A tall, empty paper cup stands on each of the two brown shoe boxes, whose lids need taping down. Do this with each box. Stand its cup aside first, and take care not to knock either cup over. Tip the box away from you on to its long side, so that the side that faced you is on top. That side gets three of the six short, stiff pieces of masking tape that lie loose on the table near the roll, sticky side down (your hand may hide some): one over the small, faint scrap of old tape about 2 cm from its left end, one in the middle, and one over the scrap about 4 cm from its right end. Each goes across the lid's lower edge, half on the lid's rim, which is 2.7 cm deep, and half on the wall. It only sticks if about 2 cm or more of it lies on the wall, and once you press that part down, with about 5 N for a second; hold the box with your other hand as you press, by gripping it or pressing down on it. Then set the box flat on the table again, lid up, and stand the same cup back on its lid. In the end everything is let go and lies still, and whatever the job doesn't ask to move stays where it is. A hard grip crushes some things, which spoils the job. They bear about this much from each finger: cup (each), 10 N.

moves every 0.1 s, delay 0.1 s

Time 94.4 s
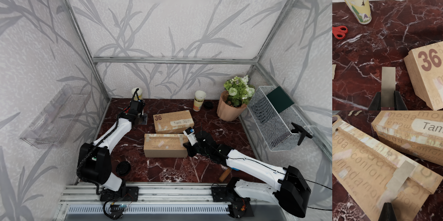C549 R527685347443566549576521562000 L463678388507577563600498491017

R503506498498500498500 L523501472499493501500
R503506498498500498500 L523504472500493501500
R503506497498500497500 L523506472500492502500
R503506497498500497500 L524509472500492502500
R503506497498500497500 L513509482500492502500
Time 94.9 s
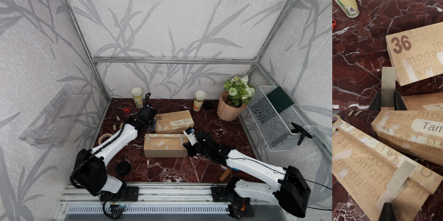C549 R527685347443566549576521562000 L478675376507577564600498491017

R503506497498500498500 L511509483501492502500
R503506497498500498500 L514509481501492502500
R503506497498500497500 L521508476502493502500
R503506497498500497500 L516508482501494502500
R503506497498500497500 L514508484502492502500
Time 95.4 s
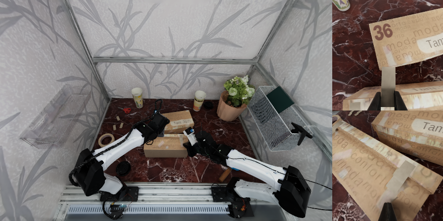C549 R527685347443566549576521562000 L489675366507576564600498491017

R503506497498500498500 L515507484502492502500
R503506498498500498500 L522507482503493503500
R503506497498500497500 L519507486502494503500
R503506497498500497500 L513509492502492503500
R503506497498500497500 L509510495502492503500
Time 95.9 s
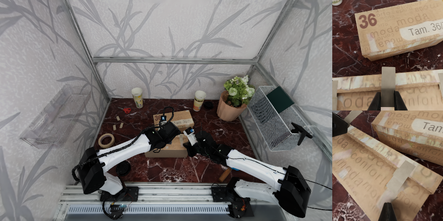C549 R527685347443566549576521562000 L498675356507576565600498492017

R503506498498500498500 L509511495502493503500
R503506497498500498500 L509511495502495503500
R503506497498500497500 L505510499502495503500
R503506497498500497500 L501511503503495503500
R503506497498500497500 L500513505502496503500
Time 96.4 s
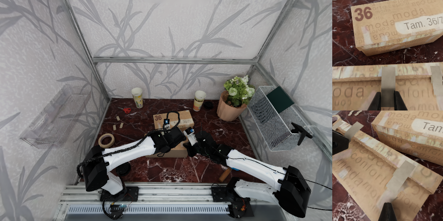C549 R527685347443566549576521562000 L502677353505575566600498495017

R503506497498500497500 L499515505502496503500
R503506497498500498500 L499518505502497503500
R503506498498500498500 L498522505502497504500
R503506498498500497500 L498521504501497504500
R503506497498500498500 L499517505501497504500
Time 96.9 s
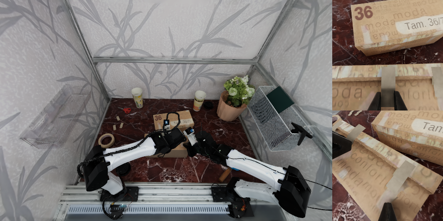C549 R527685347443566549576521562000 L502679353504575566600497497017

R503506497498500497500 L499514505502497504500
R503506497498500497500 L499513504502497504500
R503506497498500497500 L498513504502498504500
R503506497498500498500 L498513504501498504500
R503506497498500498500 L497512503501498504500
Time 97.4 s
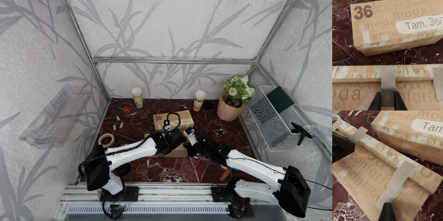C549 R527685347443566549576521562000 L502680353503574567600498497017

R503506497498500497500 L498507502
R503506497498500497500 L498502501
R503506497498500497500
R503506498498500497500
R503506498498500498500
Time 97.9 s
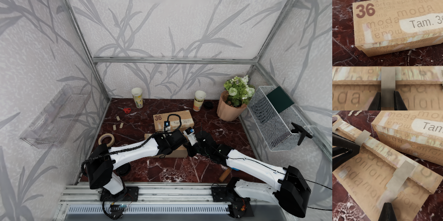C549 R527685347443566549576521562000 L501682354500574568600501499016

R503506497498500498500
R503506497498500497500 L501502498
R503506497498500497500 L503504497499499500500
R503506497498500497500 L502506497
R503506497498500498500 L501508499
R503506497498500498500 L500508500
R503506497498500497500 L500508501
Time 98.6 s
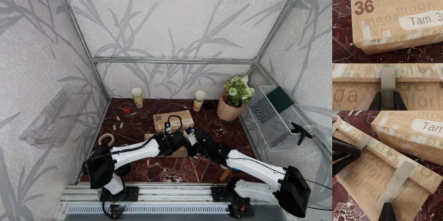C549 R527685347443566549576521562000 L502684353500574567600500500016

R503506497498500497500 L500507501
R503506497498500497500 L500507501
R503506498498500497500 L500506501
R503506497498500498500 L500504501
R503506497498500498500 L500503501
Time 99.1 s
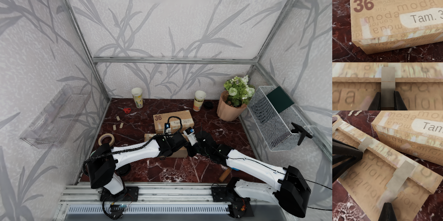C549 R527685347443566549576521562000 L502686353500574567600500500016

R503506497498500497500 L500503500
R503506497498500497500 L500503500
R503506497498500498500 L500503500
R503506497498500498500 L500503500
R503506497498500497500 L500503500
R503506497498500497500 L500503500
R503506497498500498500 L500503500
R503506498498500498500 L500503500499500500514
R503506497498500498500 L500503499499500500513
R503506497498500498500 L500503498499500500508
R503506497498500498500 L500503497
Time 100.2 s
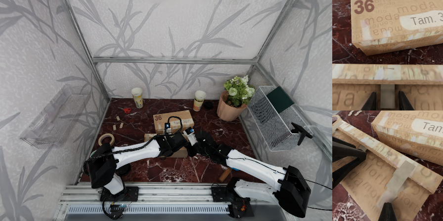C549 R527685347443566549576521562000 L502686354499573569600500501028

R503506497498500498500 L499503497
R503506497498500498500 L499503498
R503506497498500498500 L503489503503500497514
R503506497498500498500 L506476509508499494513
R503506497498500498500 L505476509507499495507
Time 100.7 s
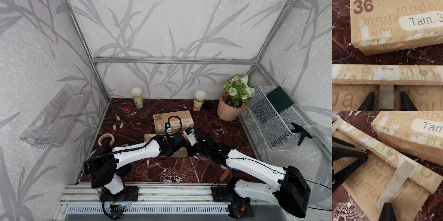C549 R527685347443566549576521562000 L503685354500573569600499501038

R503506497498500498500 L504477509507499495500
R503506497498500498500 L504477508507499496500
R503506497498500498500 L504477507507499496500
R503506497498500498500 L504478507507499496500
R503506497498500498500 L503478507507499496500
R503506497498500498500 L503478507506499496500
R503506497498500498500 L503480506505499496500
